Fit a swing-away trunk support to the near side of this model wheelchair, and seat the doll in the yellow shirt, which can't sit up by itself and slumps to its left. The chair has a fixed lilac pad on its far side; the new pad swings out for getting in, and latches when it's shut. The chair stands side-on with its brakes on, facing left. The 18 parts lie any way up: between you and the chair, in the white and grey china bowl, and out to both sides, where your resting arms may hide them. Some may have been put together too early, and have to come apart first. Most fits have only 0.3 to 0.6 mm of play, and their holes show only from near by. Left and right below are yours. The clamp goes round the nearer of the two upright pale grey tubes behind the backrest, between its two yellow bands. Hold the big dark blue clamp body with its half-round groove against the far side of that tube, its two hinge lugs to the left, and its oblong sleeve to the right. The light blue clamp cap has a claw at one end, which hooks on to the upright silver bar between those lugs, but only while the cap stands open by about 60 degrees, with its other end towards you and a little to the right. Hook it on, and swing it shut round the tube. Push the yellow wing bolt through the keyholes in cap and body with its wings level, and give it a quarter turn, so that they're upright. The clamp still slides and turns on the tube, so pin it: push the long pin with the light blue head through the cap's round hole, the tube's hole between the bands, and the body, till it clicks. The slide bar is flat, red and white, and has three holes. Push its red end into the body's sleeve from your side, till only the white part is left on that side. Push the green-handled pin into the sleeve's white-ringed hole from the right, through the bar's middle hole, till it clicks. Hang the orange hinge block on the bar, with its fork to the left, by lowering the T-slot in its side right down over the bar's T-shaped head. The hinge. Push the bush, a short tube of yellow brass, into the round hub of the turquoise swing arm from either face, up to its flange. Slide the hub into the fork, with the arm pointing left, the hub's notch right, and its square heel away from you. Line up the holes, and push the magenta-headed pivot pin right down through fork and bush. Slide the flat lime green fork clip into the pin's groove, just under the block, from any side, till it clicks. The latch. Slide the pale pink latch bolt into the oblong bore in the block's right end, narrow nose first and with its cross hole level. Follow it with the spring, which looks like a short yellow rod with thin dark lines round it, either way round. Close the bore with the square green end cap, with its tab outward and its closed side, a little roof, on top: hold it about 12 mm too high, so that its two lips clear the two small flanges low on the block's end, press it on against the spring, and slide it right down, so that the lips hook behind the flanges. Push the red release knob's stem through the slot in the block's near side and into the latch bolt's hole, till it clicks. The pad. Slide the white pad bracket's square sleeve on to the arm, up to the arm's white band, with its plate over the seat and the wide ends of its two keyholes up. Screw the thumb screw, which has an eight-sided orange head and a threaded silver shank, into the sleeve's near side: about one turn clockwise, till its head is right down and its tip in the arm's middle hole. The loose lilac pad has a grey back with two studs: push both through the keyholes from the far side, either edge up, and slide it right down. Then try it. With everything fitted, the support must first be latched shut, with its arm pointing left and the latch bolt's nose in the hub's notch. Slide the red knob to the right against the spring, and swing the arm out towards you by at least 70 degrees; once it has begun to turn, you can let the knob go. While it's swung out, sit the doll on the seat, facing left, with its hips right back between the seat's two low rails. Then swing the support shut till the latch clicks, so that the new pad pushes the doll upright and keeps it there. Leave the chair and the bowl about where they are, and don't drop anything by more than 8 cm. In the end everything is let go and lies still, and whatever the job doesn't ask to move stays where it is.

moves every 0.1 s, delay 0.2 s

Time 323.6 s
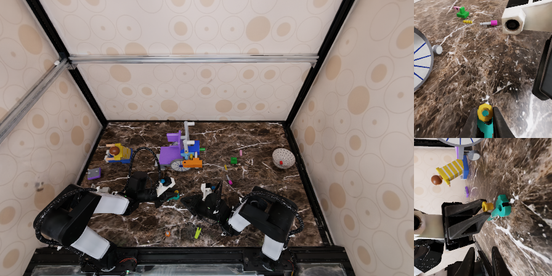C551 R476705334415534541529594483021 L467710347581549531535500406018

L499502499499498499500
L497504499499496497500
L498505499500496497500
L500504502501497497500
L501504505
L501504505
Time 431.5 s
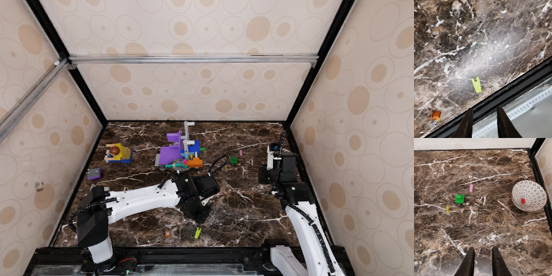C551 R564670353503568573600500496021 L498698309514599492587484453028

R502501500503499500500 L487534505506489511500
R498499501502498500500 L488528505505493509500
R499500501 L490522504504496508500
L491516504504498508500
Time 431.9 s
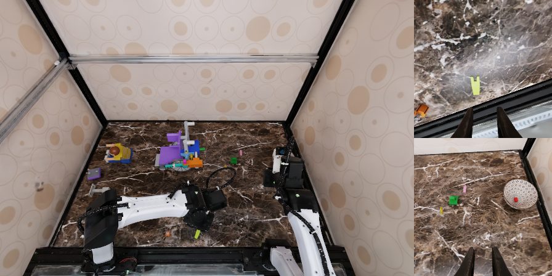C551 R566670352504567574600501494021 L497704308508600496593491464028

L490515504504499508500
L490515503503499508500
L490515503503499508500
L490513502502499507500
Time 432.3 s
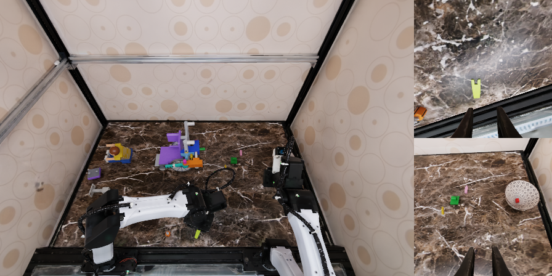C551 R566670353503566575600501496021 L497705309507600498594493466028

L492508501502500505500
L494503499501500503500
L497501498
L498500498
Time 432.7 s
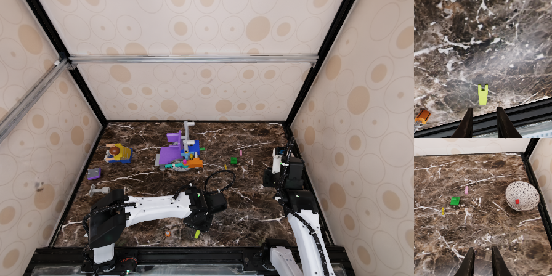C551 R566670353502566575600500496021 L495708310502600500594498467028

L498500498
hold
hold
hold
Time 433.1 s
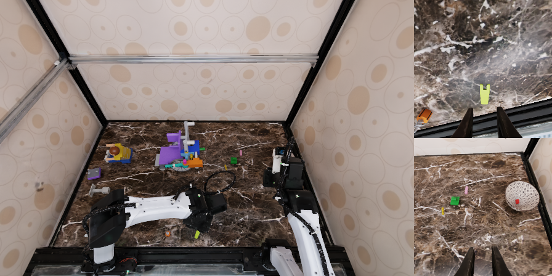C551 R566670353503566575600500496021 L495708310501600500594499466028

hold
L500510499
L500517499500501500500
L502518500
L506517501501501498500
L508514502502501496500
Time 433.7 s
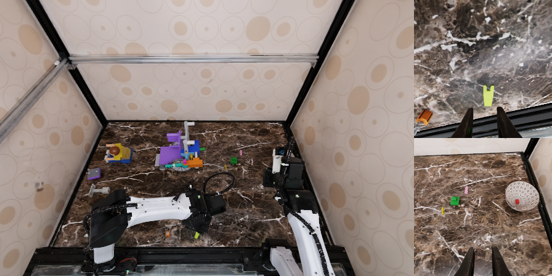C551 R566670353503566575600500496021 L493712309498600499594501466028

L507512502502502496500
L507511503502501497500
L508509504502501497500
L508506504502501497500
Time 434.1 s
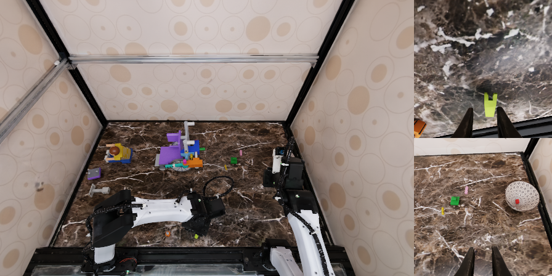C551 R566670353503566575600500496021 L492717308499600499594501466028

L506507503502501497500
L505507503502502497500
L505508502501502498500
L506506502
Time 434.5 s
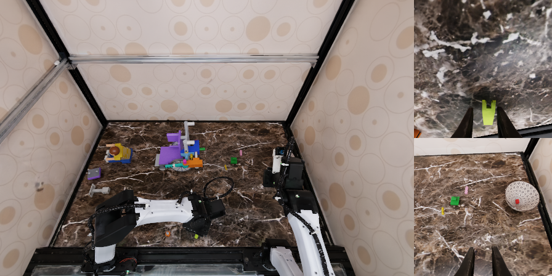C551 R566670353503566575600500496021 L493719309500600500594500466028

L506503502
L506502502
L506502502
L506502502
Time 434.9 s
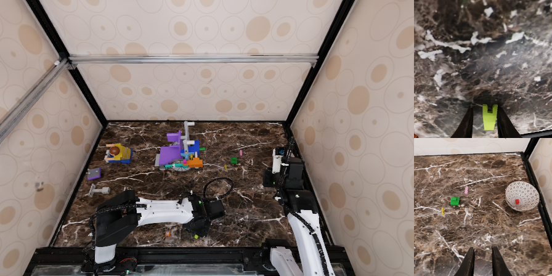C551 R566670353503566575600500496021 L493720309499600500594501466028

L506502502
L506502502
L506502502
L506501502
L506501502
L506501502
L506502502
L506502502
L506502502
L506501502
L506502502
L506502502
L506502502
L506501502
L506502502
L506501502501501498495
L506502502501501498495
L505501502501501498490
L504502503501501498490
L503501503501501499490
L501501502501501499492
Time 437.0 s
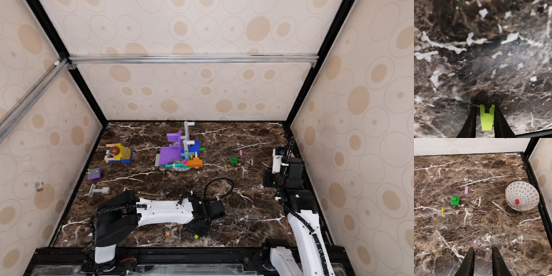C551 R566670353503566575600500496021 L494720309501600500594500465018

L500501501501500500492
L500501502501500500495
L500501502500500500505
L500501502
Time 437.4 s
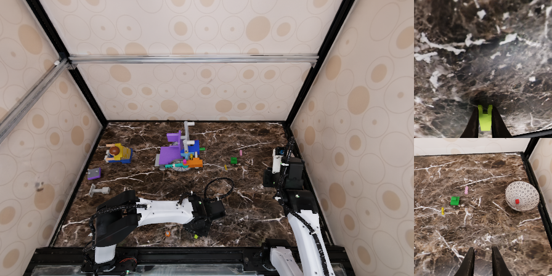C551 R566670353503566575600500496021 L494720309501600501594500465015

L500501502
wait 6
R489501509503497505500 L501487501501499500500
R478503517506495511500 L501473503
R459504527510490521500 L502456521505488493500
R443502535513486530500 L502442537508477488500
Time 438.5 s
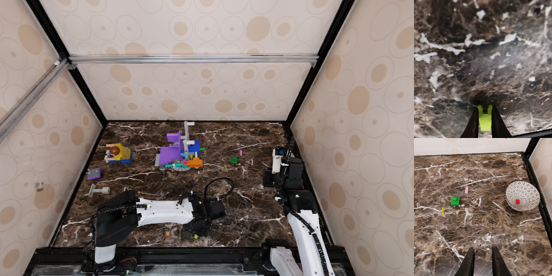C551 R565671353500565576600503497021 L494719309500600501593500464015

R426497534514481539500 L494431556511464481500
R414491531515477545500 L491423568514456476500
R407485515513472548500 L487424570515453474500
R405479502511468550500 L486427567515453474500
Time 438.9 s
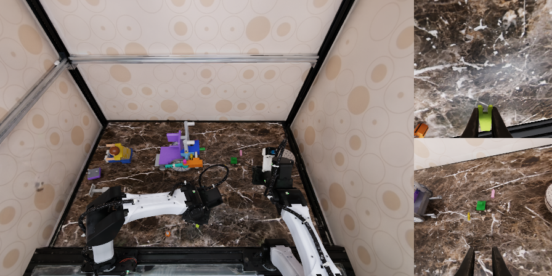C551 R550677360475558577596528510021 L494708320509599509598492484015

R411474484507466547500 L487434560514456475500
R417471471505464544500 L488437555514459476500
R430471462503465537500 L490443547513465478500
R441473457502467531500 L492446542512469479500
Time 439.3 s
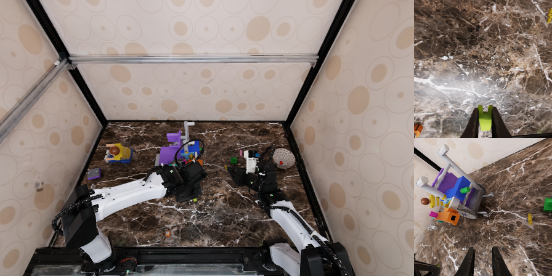C551 R524681359433536565568565534021 L488691340520593530593472526015

R451475466503474523500 L494452534510476482500
R457478474503480517500 L495456528509480484500
R466481488504487511500 L497463518507487487500
R473485497504493507500 L498469511506492490500
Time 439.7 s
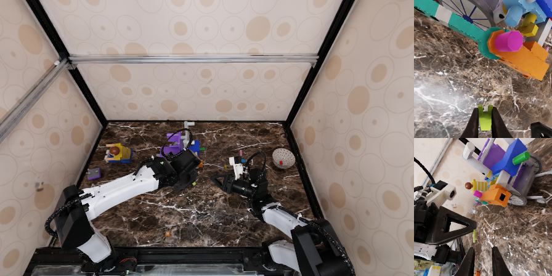C551 R506678348410516541535581546021 L485682351521588543578458547015

R483487502504497505500 L499472506505495492500
R489486505504499504500 L500473505505496492500
R494486506504500503500 L500473505505497493500
R495487506504500503500 L500473505505497493500
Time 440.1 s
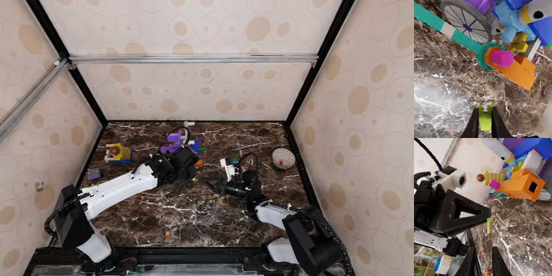C551 R499678345406510532526584549021 L485681354521586546573455551015

R496489505504500502500 L500476505505498494500
R496490505504500502500 L499485503503498496500
R496492504503500501500 L500496501
R497495503 L500502500
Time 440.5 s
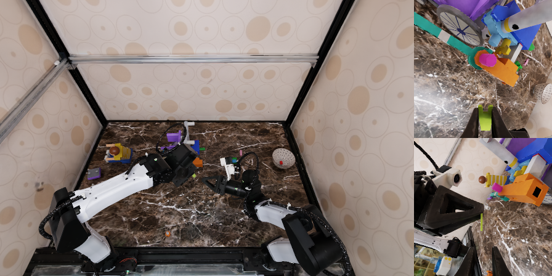C551 R498676346406509532525583550021 L485674355525583550569448551015

R499498501 L501503500
L501503500
L501503500
L501503500
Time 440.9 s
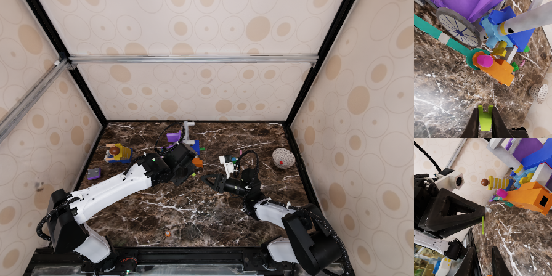C551 R497674347406507533524582552021 L485673355525582551568447551015

L501503500
L501503500
L501503500
L501503500
L500502500
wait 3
R492502503
R486502505
R485501506
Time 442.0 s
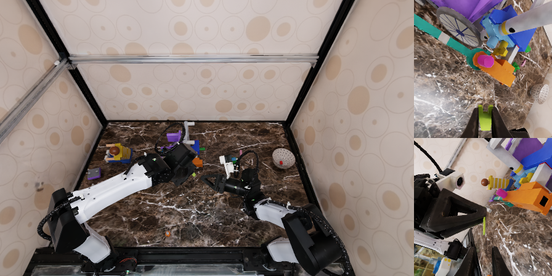C551 R497674347406507533524582552021 L485674355525582551568448551015

R486498508
R488496508
R489495507
R490495507
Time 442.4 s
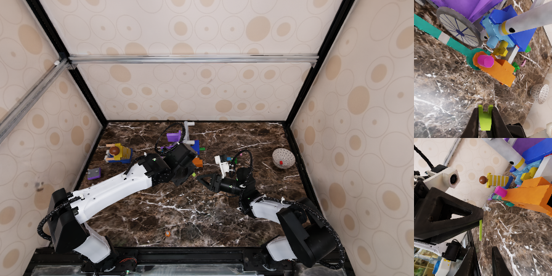C551 R492676348406509531525583550021 L485674355525582551568448551015

R491494506
R491494506
R491494505
R493494505
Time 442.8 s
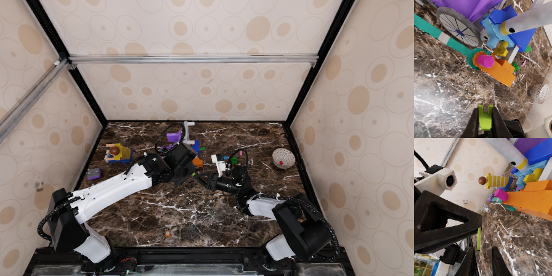C551 R490677349406510532525583550021 L485674355525582551568448551015

R495494504
R497495503
R498494502
R498495502
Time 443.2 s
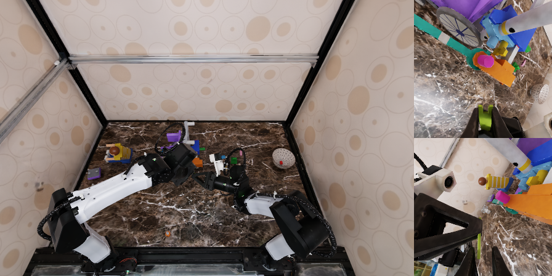C551 R488677350406510532526582551021 L485674355525582551568448551015

R498494502
R498494502
R499495501
R499497501
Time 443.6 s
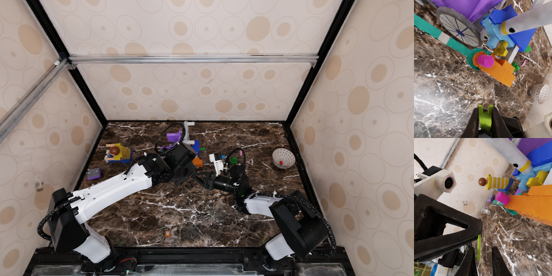C551 R488676350406509532525582551021 L485674355525582551568448551015

hold
hold
hold
R500500500500500500495
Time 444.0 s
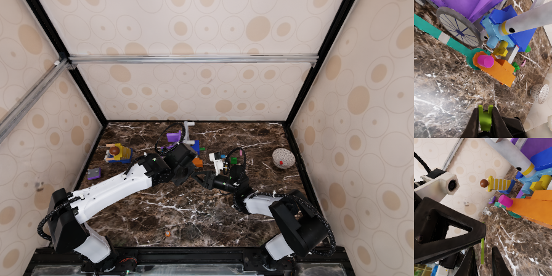C551 R487675350406508533524582552021 L485674355525582551568448551015

R500500500500500500495
R500500500500500500490
R500500500500500500492
R500500500500500500494
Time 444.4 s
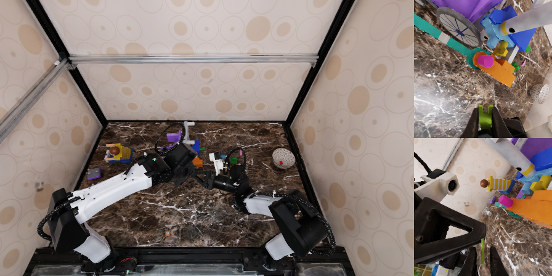C551 R487675351406507533524582552013 L485674355525582551568448551015

R500500500500500500495
R500500500500500500495
hold
hold
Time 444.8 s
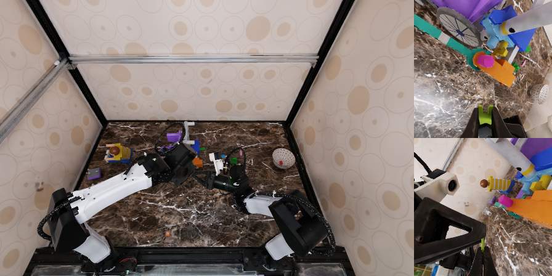C551 R487675351406507533524582552002 L485674355525582551568448551015

hold
hold
R501500500500500499505
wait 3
L501500500500501500514
L501501499500501500512
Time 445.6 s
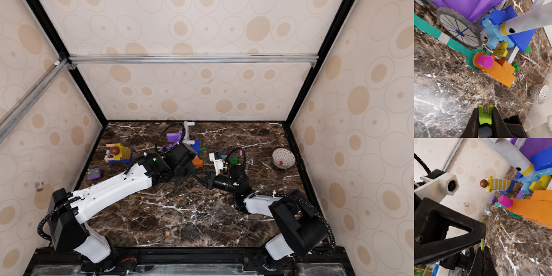C551 R487675351406508533524582551002 L485674355525582551568448551015

L501500499500501500508
hold
R500498500
R500498500
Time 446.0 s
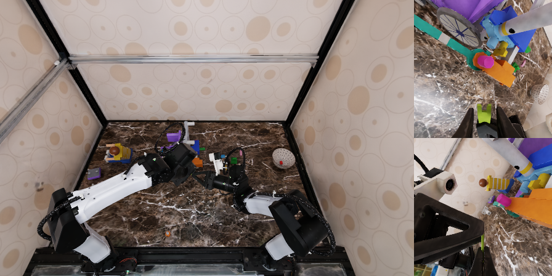C551 R487676351406509533525582551002 L485674355525582551568448551027

hold
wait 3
R500507500494502504500 L497490494
R500515501488505507500 L494479487
R501525501478508512500 L478467485502502501500
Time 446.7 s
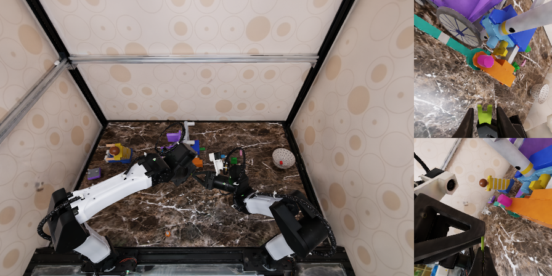C551 R487675351406508533525582551002 L485674355525582551568448551027

R503538498470509515500 L464455485505503501500
R505535498468510518500 L442460493509506504500
R505525499470511521500 L425474501512508508500
R500509507478509520500 L414497505513510514500
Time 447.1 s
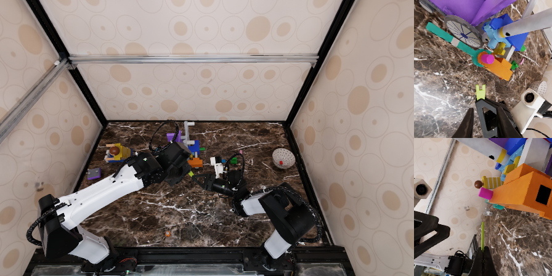C551 R487684351408508537521593532002 L479666352526581553569446548027

R495501514485507517500 L417509505514514518500
R493496517492505512500 L424510505516517521500
R491494517496503508500 L427507505518518523500
R494497510498501505500 L432505504518519526500
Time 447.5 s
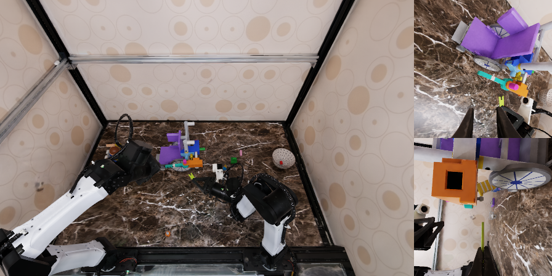C551 R486689354410503544507599508002 L446665353519577561579451537027

R497503503497500502500 L435504503517519529500
R500508499497500501500 L444503503514518530500
R500509498497500500500 L450502502512517530500
R500509498497500500500 L460500501509515527500
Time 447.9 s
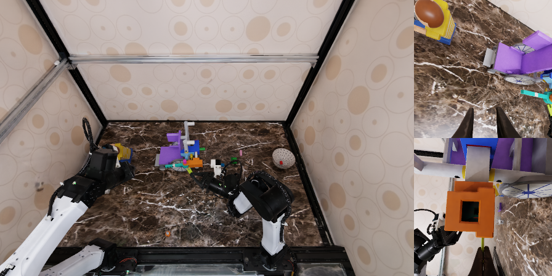C551 R485686357411499545503600509002 L421669353507571570592469523027

R500509498497500500500 L466499500507513524500
R500508498 L476497500506511519500
R500505498 L482497500505509516500
R501502498 L491496501504507510500
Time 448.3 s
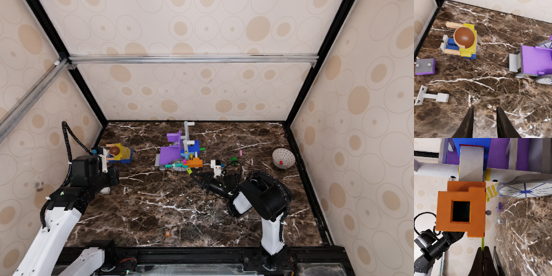C551 R485688357411500545503600507002 L408671351497568573599491513027

L497495503504505506500
R501502499 L500495504503504502500
R501502499 L501495504503502501500
R501502499 L501496503503501500500
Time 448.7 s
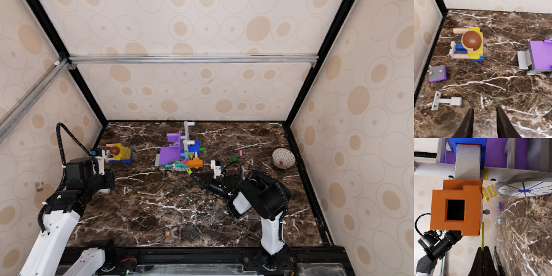C551 R484688357411499545502600507002 L405671351495567574600500507027

L501496503503501500500
L501496503
L501497502
L501498501
